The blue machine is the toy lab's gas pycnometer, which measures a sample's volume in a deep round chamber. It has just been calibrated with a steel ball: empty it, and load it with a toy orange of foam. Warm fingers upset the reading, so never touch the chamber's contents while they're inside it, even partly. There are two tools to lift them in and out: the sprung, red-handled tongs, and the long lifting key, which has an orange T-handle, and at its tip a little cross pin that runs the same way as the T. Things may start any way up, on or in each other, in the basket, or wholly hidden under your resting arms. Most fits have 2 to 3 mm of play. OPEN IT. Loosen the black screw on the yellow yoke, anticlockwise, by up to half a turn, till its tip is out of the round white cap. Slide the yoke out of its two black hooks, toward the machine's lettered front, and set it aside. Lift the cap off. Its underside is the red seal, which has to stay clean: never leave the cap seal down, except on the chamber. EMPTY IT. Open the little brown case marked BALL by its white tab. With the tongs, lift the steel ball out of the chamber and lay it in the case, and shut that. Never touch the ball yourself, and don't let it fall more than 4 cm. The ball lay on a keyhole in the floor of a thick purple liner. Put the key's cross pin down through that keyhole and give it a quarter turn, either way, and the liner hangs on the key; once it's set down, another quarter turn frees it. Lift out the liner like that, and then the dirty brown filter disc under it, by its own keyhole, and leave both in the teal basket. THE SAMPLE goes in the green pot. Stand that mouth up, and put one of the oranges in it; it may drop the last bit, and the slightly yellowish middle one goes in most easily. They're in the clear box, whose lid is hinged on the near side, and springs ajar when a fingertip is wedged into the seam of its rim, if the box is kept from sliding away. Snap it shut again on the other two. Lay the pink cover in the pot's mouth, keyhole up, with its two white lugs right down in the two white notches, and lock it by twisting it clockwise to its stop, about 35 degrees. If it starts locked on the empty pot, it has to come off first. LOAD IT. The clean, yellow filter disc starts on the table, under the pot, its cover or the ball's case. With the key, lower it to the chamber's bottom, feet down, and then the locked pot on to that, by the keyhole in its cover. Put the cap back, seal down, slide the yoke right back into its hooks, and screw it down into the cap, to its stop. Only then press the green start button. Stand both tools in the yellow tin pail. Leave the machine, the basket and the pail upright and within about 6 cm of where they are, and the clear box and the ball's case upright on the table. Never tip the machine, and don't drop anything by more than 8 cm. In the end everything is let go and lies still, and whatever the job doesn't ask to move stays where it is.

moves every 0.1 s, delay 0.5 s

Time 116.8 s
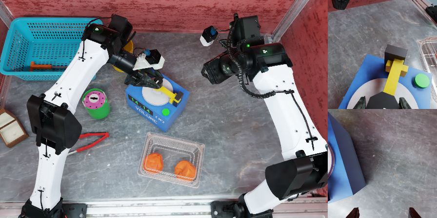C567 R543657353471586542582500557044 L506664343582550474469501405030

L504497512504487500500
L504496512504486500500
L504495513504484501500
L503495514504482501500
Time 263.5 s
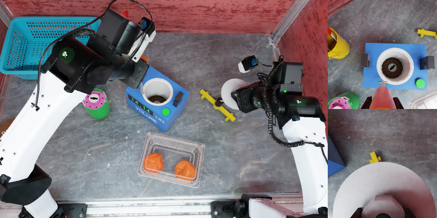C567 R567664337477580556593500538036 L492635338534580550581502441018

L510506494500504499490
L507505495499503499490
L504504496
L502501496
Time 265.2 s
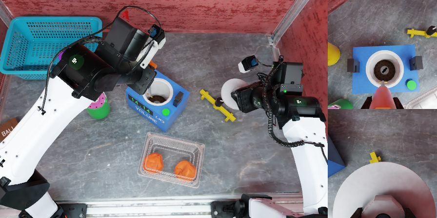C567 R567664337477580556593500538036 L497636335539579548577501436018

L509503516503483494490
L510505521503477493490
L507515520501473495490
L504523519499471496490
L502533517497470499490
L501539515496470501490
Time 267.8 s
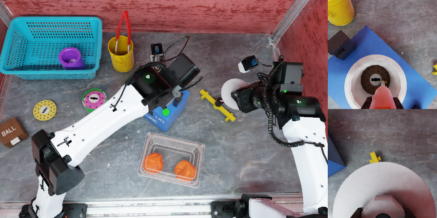C567 R567664337477580556593500538036 L506661341501580560599491510018

L493511504500496507490
L493511504500497507490
L493509502500497505490
L495504501500498503490
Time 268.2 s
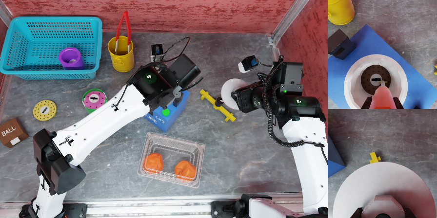C567 R567664337477580556593500538036 L506663342500580559599492510018

L496501501
L498501501
hold
hold
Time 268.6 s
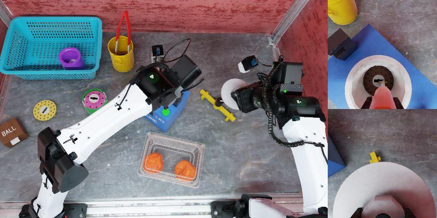C567 R567664337477580556593500538036 L505665342496581559599496512018

hold
L501500500
hold
hold
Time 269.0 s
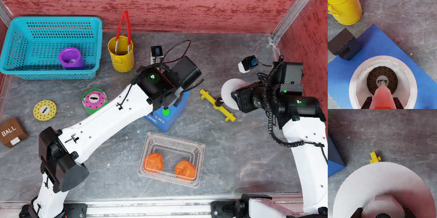C567 R567664337477580556593500538036 L504665342494580559599498513018

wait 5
L500501500
L501502500
L501505500
L501507500499500501490
L501509501
L502511501498500502490
L502512501
L501511501498500502490
L501509500
L501508500
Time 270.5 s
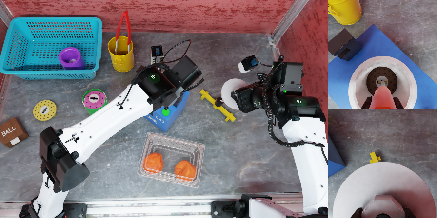C567 R567664337477580556593500538036 L505666343494581559599498513018

L501507500499500501490
L501507500
L501506500
L500505500
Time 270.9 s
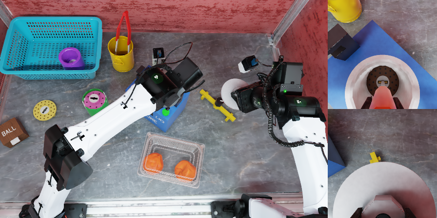C567 R567664337477580556593500538036 L505669343492581558599500514018

L500503500
L500503500
L500503500
L500503499
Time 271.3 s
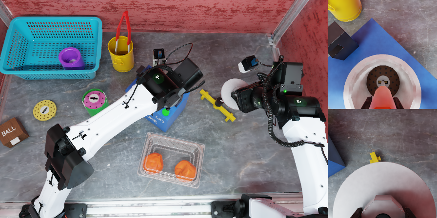C567 R567664337477580556593500538036 L505670343491582557599501514018

L500503499
L499503499
hold
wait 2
L501500502500502500490
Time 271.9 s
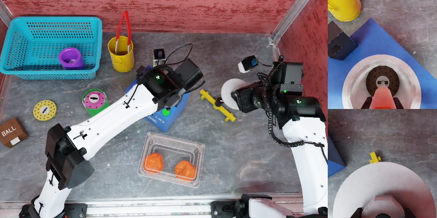C567 R567664337477580556593500538036 L505671343491582557599501514018

L501500503501503499490
L503500504502507498490
L505500505502510498490
L507500504502516498490
L508501503501520498490
L508501502500524498490
L508502502499526499490
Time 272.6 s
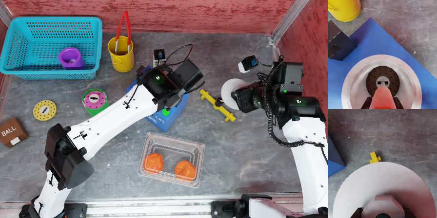C567 R567664337477580556593500538036 L505671343493581559599500511018

L508502502499527499490
L507503500499528500490
L506503499498528500490
L506504499498529500490
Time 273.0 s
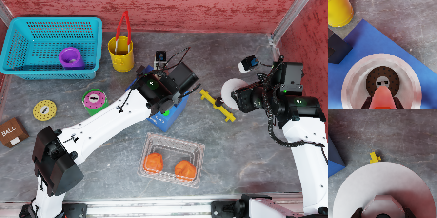C567 R567664337477580556593500538036 L505671343501580560600501497018

L506504498498529500490
L505505496498529500490
L506505496498529500490
L506505495499529500490
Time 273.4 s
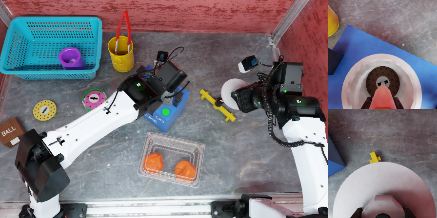C567 R567664337477580556593500538036 L505671343516580558596501472018

L505505494499529500490
L505505494499529500490
L504505494499529501490
L504505494499529501490
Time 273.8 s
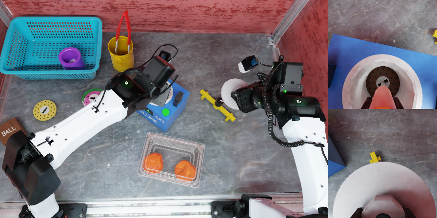C567 R567664337477580556593500538036 L505671343529580552587501451018

L504505493499529501490
L503505493499529501490
L502505493498529501490
L502506493497529501490
